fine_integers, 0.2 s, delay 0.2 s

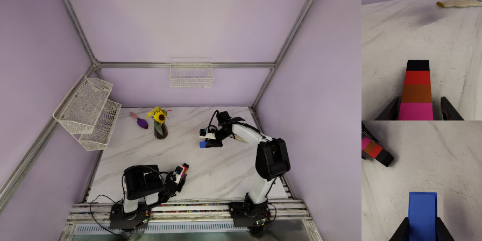R 332 -113 114, 0 57 -82, 100 -1 -1, 31. L 187 41 23, 76 -52 -39, -57 -82 -1, 50. Camera -127 59 890, 64 -2 -77, -2 -100 1
33178,-11266,11450,-18847,-18665,-5784,3114,18707,4149,2271,22746,-7204,15056,4967

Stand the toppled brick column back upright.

33171,-11260,11457,-18843,-18663,-5786,1832,18641,4329,2156,22769,-7208,15058,4414
